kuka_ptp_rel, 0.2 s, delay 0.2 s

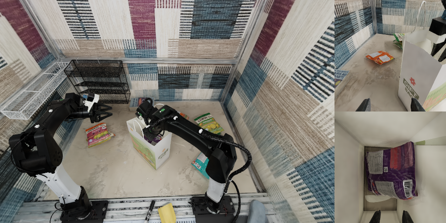R joints 48 101 98 -63 6 0, 296 -8 204, 33 22 -92, 71 -70 9, 24. L joints 11 104 91 -61 78 74, 395 213 272, 24 -95 -20, -97 -24 1, 44. Camera -109 -69 807, 68 -3 -73, -4 -100 1

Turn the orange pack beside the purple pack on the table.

R: PTP_REL {A1 0.02, A2 2.06, A3 8.44, A4 -6.31, A5 0.14, A6 -0.08}
L: GRIP(45.2)
